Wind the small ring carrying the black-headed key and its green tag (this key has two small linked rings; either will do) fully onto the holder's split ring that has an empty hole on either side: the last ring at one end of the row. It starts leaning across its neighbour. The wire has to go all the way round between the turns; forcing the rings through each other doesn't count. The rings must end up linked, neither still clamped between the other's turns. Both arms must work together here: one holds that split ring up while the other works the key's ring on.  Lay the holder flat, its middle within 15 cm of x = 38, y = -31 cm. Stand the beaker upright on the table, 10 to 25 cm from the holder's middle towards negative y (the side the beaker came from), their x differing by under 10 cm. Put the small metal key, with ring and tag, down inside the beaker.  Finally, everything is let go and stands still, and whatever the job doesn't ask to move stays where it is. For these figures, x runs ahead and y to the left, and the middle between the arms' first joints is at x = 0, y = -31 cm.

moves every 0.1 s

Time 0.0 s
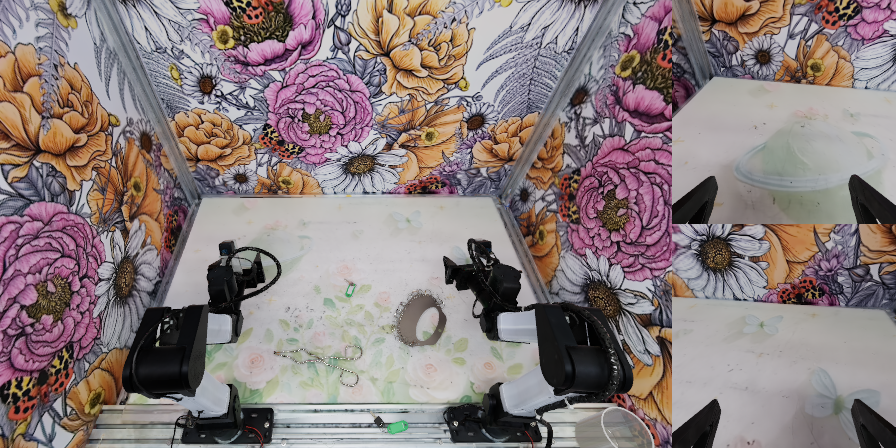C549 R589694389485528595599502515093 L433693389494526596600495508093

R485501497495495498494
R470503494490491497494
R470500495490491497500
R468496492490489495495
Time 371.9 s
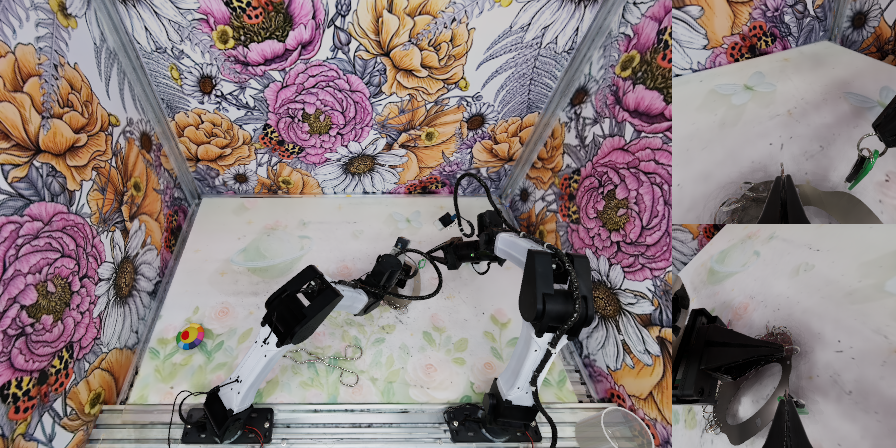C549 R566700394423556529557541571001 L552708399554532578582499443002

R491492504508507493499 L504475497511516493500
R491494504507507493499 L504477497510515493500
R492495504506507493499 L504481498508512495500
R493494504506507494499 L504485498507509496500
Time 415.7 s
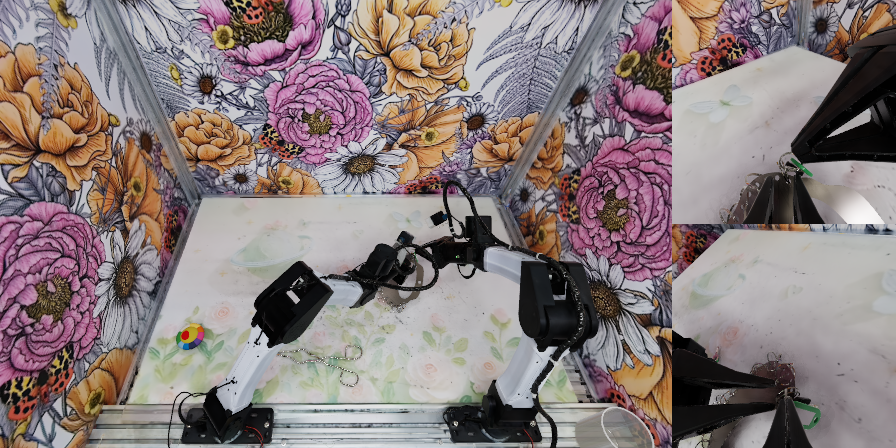C549 R560699397428554544567537564001 L555702396566534567571499430015

L500502501
L501503502
L502503502
L502503503
L502501503
L502499503
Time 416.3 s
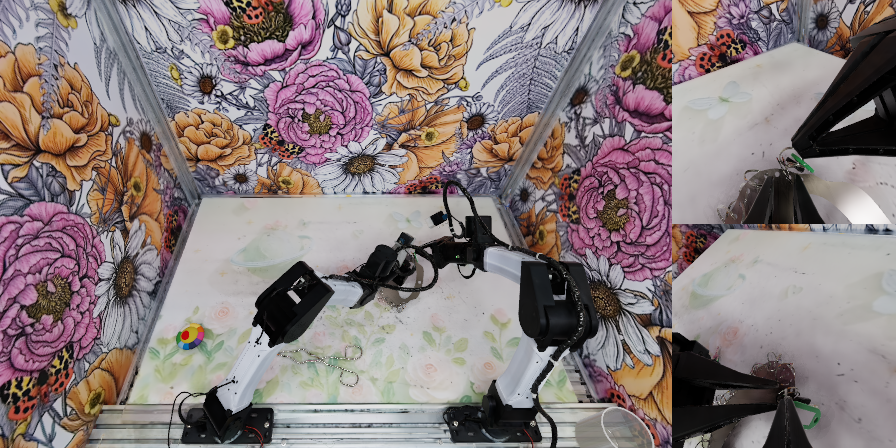C549 R560699397428554544567537564001 L554704396566534567571500430015

L503497503
L502497503
L502497503
L502497503
L503497503
L503497503
L502497503
L502497503
L502496503
L502496502
L502496502
L502496502
L502496503
L502497503
L502497502
L502498502
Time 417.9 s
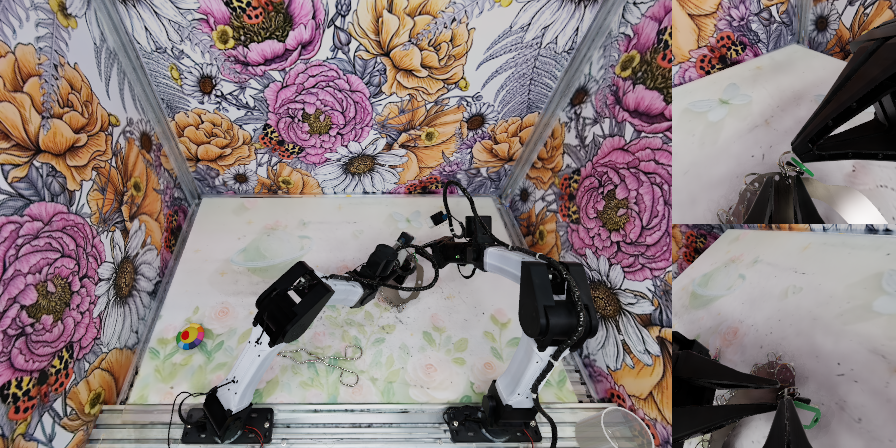C549 R560699397428554544567537564001 L555703397566534567571500430015

L501499502
L501499502
hold
hold
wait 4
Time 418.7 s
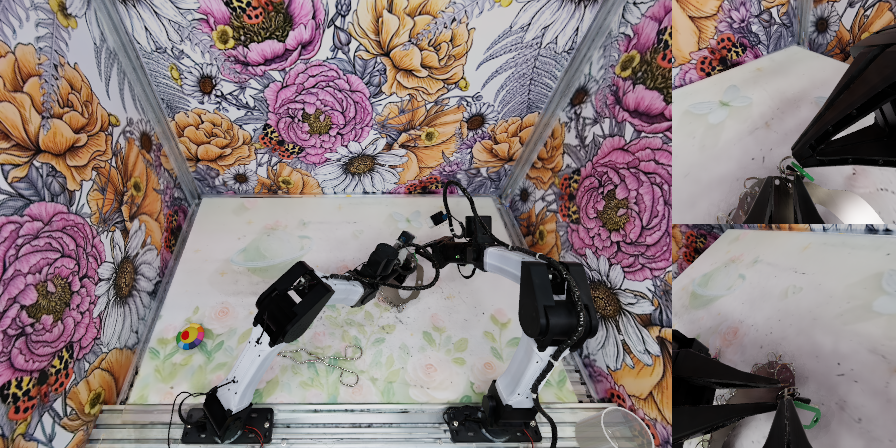C549 R560699397428554544567537564001 L555702397566534567571500430015

hold
L500501500500500500495
L500501500500500500495
L500501500500500500493
